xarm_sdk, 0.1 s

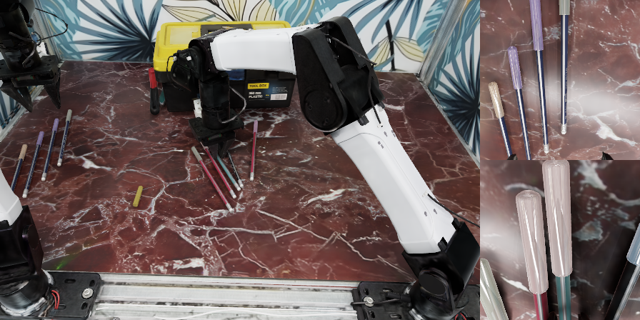R 327 39 13, -3 -3 -100, 44 -90 1, 13. L 357 403 113, -2 -1 -100, 25 -97 0, 49. Camera -214 -4 534, 71 -1 -70, 2 -100 3
right.set_servo_cartesian([327.3, 38.7, 13.3, 179.5, 2.3, 26.2])
right.set_gripper_position(118)
left.set_servo_cartesian([356.6, 403.0, 112.7, 179.8, 1.4, 14.2])
left.set_gripper_position(447)

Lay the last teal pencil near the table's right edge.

right.set_servo_cartesian([327.4, 37.8, 8.2, 179.4, 2.8, 26.2])
right.set_gripper_position(105)
left.set_servo_cartesian([357.0, 403.2, 115.9, 180.0, 0.7, 14.2])
left.set_gripper_position(453)
